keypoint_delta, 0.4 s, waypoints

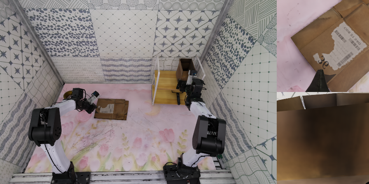R 334 634 647, 4 24 97, 100 3 -5, 84. L -292 832 557, 38 81 45, 76 0 -65, 0. Camera 888, 2 76 65, 100 -2 0

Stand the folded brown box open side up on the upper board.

R500505504492497501508497501 L500500500500500500500500500
